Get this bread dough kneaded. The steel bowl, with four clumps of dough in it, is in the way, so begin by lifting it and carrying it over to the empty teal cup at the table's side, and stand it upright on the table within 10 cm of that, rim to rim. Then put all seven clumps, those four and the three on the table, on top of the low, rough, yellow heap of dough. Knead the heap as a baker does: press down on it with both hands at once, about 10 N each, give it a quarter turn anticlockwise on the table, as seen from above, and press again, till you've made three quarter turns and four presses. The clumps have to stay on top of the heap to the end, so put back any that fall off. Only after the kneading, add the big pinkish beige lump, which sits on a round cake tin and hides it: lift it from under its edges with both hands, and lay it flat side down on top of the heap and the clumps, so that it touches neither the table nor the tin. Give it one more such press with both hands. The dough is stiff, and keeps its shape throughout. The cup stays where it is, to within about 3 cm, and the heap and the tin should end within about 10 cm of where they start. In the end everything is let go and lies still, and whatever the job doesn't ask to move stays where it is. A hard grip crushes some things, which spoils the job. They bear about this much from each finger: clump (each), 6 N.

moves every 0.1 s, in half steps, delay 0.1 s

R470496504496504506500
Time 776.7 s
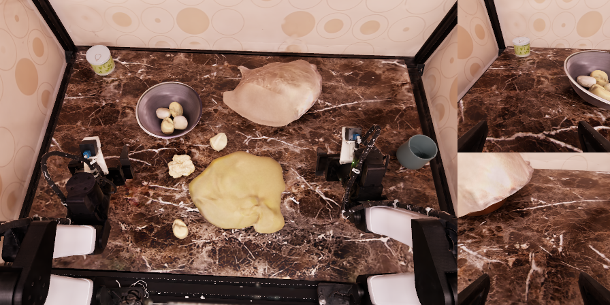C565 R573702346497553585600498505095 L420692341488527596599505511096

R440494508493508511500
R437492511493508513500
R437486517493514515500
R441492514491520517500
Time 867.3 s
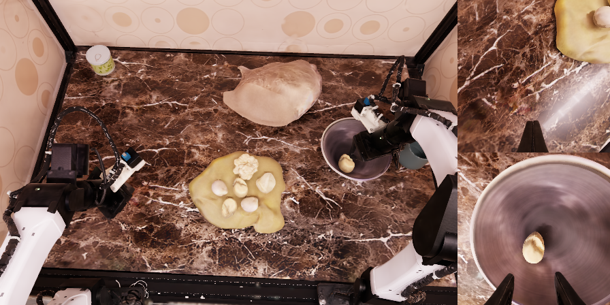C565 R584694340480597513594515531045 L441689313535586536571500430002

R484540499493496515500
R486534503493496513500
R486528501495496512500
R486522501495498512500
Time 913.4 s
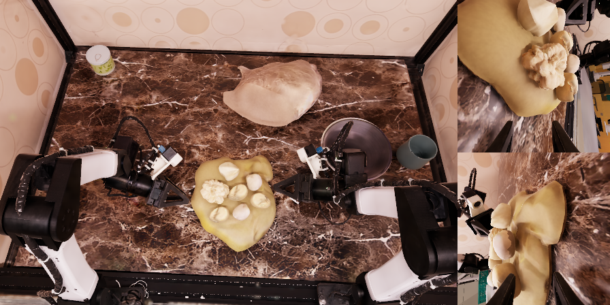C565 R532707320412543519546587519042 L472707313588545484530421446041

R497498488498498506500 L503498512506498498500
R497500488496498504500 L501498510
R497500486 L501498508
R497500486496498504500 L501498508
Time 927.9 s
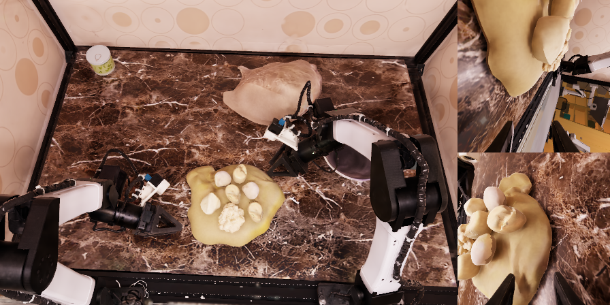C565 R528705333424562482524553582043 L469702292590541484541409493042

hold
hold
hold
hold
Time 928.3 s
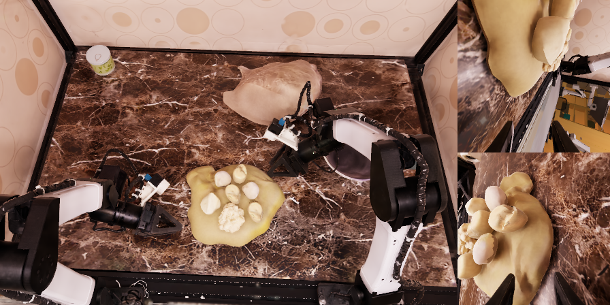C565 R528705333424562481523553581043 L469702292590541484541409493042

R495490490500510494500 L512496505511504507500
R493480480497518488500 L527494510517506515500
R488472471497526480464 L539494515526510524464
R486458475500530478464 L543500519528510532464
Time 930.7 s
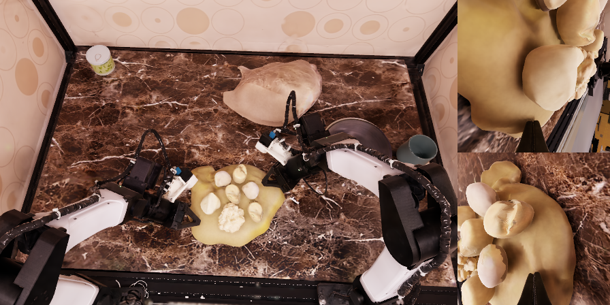C565 R523707324435576493553551568002 L480708297574567490561428466003

R536560477492506473500 L458564477490494535500
R538564475490506471500 L454568475491494537500
R540566475490506471500 L452570475489494539500
R540564475490506471500 L452568475489494537500
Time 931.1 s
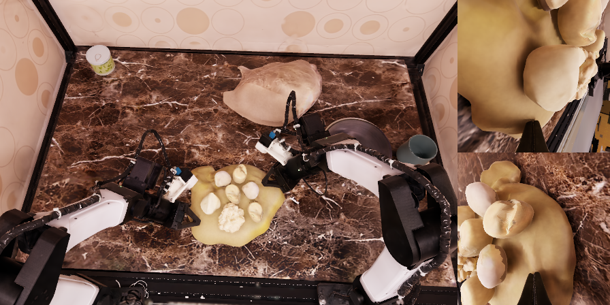C565 R523707324435576493553551568002 L480708297574567490561428466003

R540564475490506471500 L452568475489494537500
R540564475490506471500 L452568473489494537500
R540566475490506471500 L452568475489496537500
R540564475490506471500 L452568475489496537500
R540564475490506471500 L452568475489494537500
R540564475490506471500 L452568475489494537500
R540564475490506471500 L452568473489496537500
R540564475490506471500 L452568473489496537500
R540564475490506471500 L452568475489496537500
R540564475490506471500 L452568475489496537500
R540564475490506471500 L452568475489494537500
R540566475490506471500 L452568475489496537500
R540564475490506471500 L452568473489496537500
R531544482492504478500 L463546483492496529500
R521522488495504486500 L473524490497498518500
R514504495497502492500 L484506497499498510500
R504486500500502500500 L492488503502500500500
R521476488500506506500 L484472501502506494500
R536464475499512512500 L474458506501510486500
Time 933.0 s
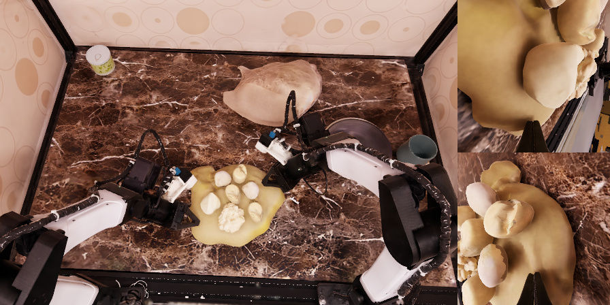C565 R523706324435576493553551567003 L479708297573568490561429466003

R545460457500516522540 L468458506501514480539
R548462444500520528540 L472464504502518474539
R529458460501522538521 L476486502500520472521
R513452481501526544500 L478504502496522472500
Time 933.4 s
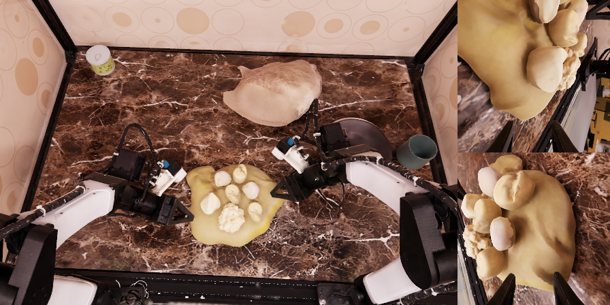C565 R532703316430571496555558560042 L473703300577562488555425465041

R510456495501528548500 L481510515498522470500
R516466493502530550500 L482506525500522470500
R519488489503526544500 L488498525504518472500
R517502489505520536500 L495490514502514476500
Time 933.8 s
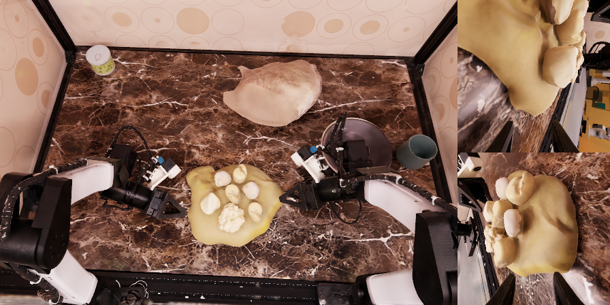C565 R536701312418557505552571548042 L469707304582553480544418463042

R512506495508512527500 L500486504501512480500
R510504499512510521500 L500488502499508484500
R508506499509506517500 L500490504497506486500
R506504498509506515500 L498492502495504488500
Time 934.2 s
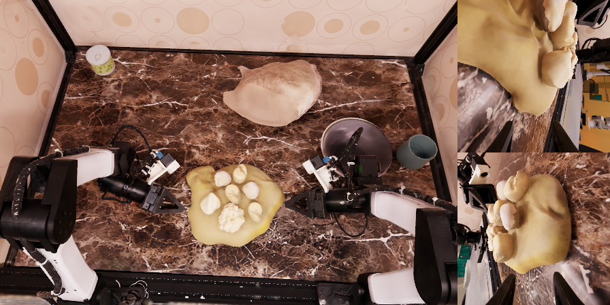C565 R539704309413547512548577542042 L468706306585548476536416459042

R498502502509504511500 L504494502495502490500
R492502503509502509500 L510498499495500492500
R486502505507502510500 L514500499495500492500
R484502507507502508500 L516502501495500492500
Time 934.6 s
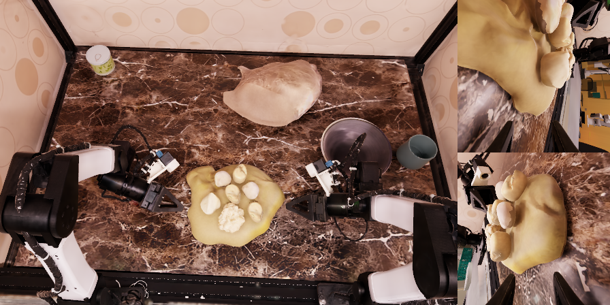C565 R539706309411544515546578542042 L468706307585546475533415458042

R482502503507502508500 L516504501494500494500
R486496503507500508500 L514504501494500494500
R490494505506502506500 L512502501496500494500
R494492502506500506500 L508500501496498494500
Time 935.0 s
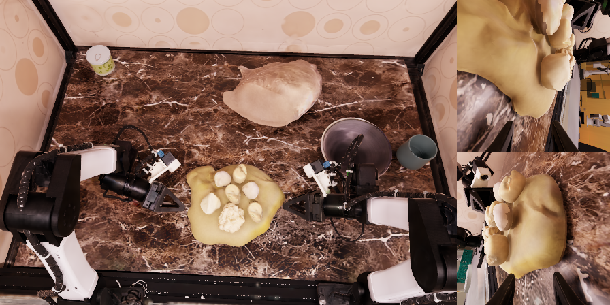C565 R538708309411543515545579541042 L469707307586545475533415459042

R494492500506500504500 L508500501496498496500
R496494498504500504500 L508500499496500496500
R494494496 L508500497496500496500
R496492496 L508500497
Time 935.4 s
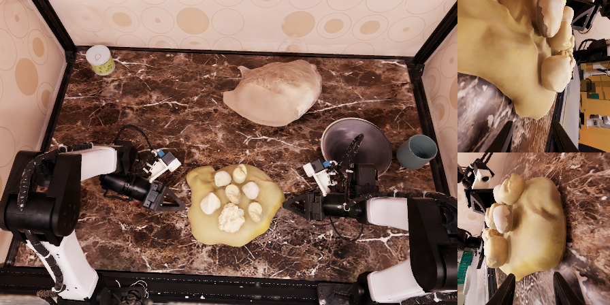C565 R537708310411542516545579542042 L470707307586545476533415459042

R496492500 L504500500
R498492502
R500494502
R500496500
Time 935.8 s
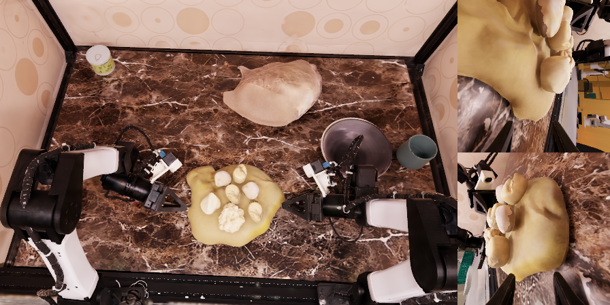C565 R537707310410541517544579542042 L470707307587543475531414460042

hold
hold
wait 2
R486502503 L514500497498500500500
R470502506500498500500 L532502496496500500500
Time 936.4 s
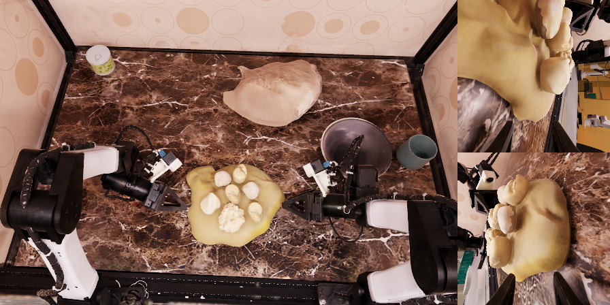C565 R537707310410541517544579543042 L470707307587543475531414460042

R463498511502496502500 L544498493494500496500
R463494521506498504500 L546494493496498494500
R470482522513496507500 L541484485493498486500
R472468526523490510500 L540472477493502480500
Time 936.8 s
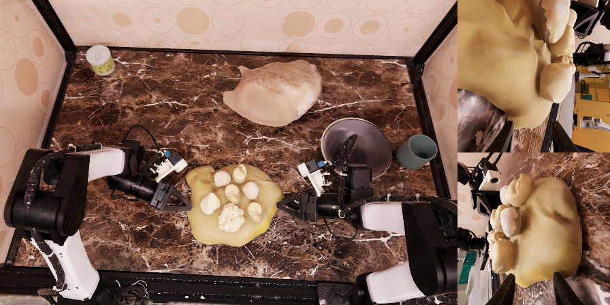C565 R533706310410540516543580542042 L474707307586543474534412466042

R474458522527484514500 L540462471494502474500
R471450518528480520500 L542454467494498468500
R469450518524482520500 L542452465496492468500
R467450516520484521500 L540450465498488468500
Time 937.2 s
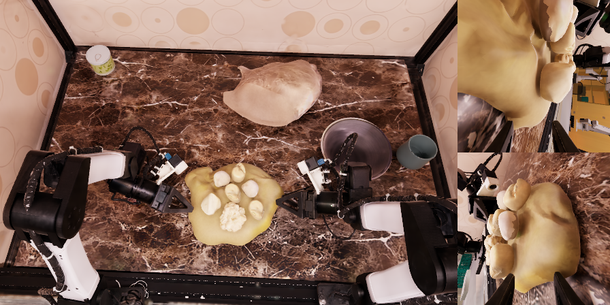C565 R533707312411541519545578544043 L474707305587542474534411470042

R463452517516486523500 L538446473504486470500
R459454517512486523500 L537444485510482469500
R453458521510488523500 L542444493514482469500
R451460522508492522500 L546442497516482471500
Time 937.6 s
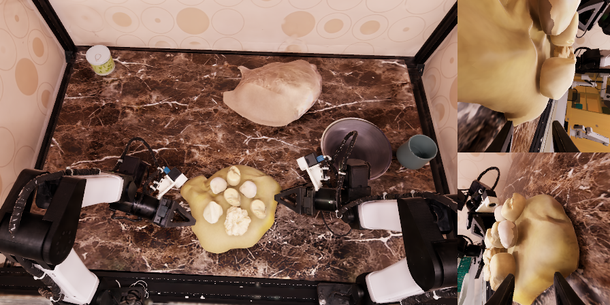C565 R532706315410539521544578544043 L476708296589540480536410477042

R446464524503494520500 L552440504516488473500
R441466522501496518500 L555438512520492474500
R435470519499496518500 L556438524523496478500
R431472513497496518500 L555438534527498480500
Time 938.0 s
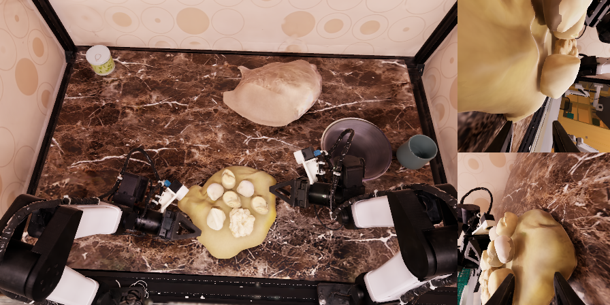C565 R529705321412538528546579540043 L480707289591539484537408489043

R430474503495492518500 L553438544529500482500
R427478495493490517500 L550440553535502481500
R431478483493486517500 L546440557539504479500
R434480477493482517500 L545440563543504479500
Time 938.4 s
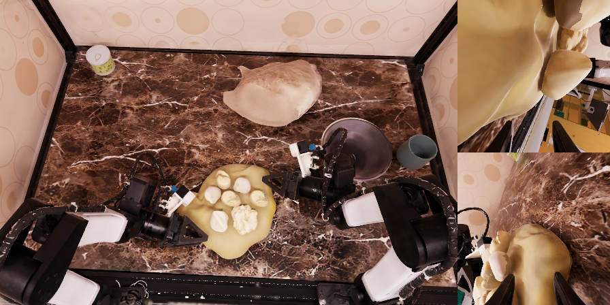C565 R525705327415538537550579536043 L484707286590539480540408499043

R463488491495490512500 L530452554539502483500
R486498507496498506500 L517466543531500490500
R486500503496496504500 L515468543531500488500
R507510518496502500500 L502480530528496494500
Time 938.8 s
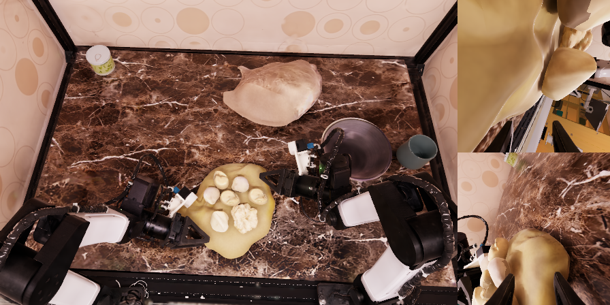C565 R524705328416538540551580532043 L485707285589540479541409501043

R531520534496510496500 L487494517524494500500
R541526543495516492500 L480502507520494505500
R550506521497514492500 L463486511518494503500
R554484496499510492500 L447472518516494503500
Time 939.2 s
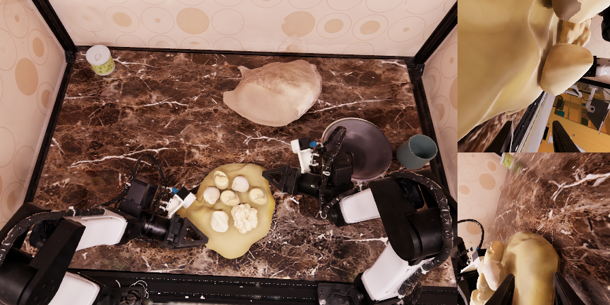C565 R526707330417539541552580528043 L483706285589540480541409498043

R551470482502506494500 L443466518514496503500
R542466475504502496500 L451462510512502501500
R527488482 L468476494508506501500
R513510489496500496500 L485490485504506502500
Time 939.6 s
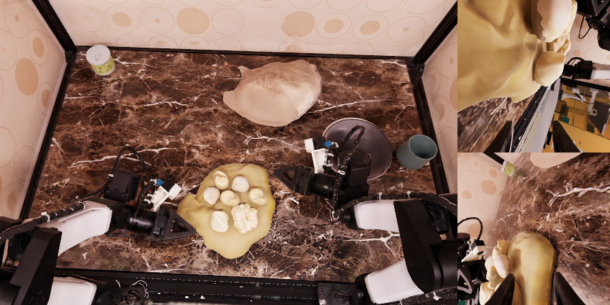C565 R533701328419539544554579529043 L476702289590542486542409495043

R504516498496502496500 L497496486504504500500
R502516506 L504498496508502499500
R500500500500500500500 L500500500500500500500
R500500500
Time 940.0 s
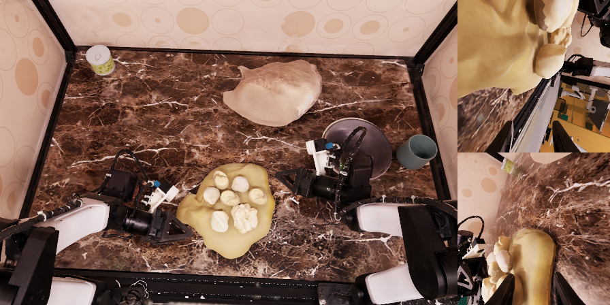C565 R533701327419540543554580528043 L475701288589543484543410496043

hold
L500498504
R502500504 L500498506
R502500506 L500498506
